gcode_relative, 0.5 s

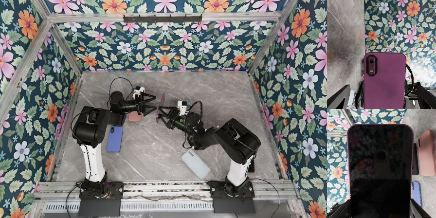R 336 23 167, 55 84 -2, -2 -1 -100, 71. L 393 62 164, 13 -99 -1, 3 0 100, 94. Camera -121 10 970, 51 0 -86, -1 -100 -1

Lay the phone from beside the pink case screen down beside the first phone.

T1 G91 G1 X0.0 Y0.0 Z2.7 A0.4 B-0.4 C0.0 S55.1
T2 G91 G1 X-6.0 Y-28.5 Z0.5 A0.0 B0.0 C0.0 S94.7
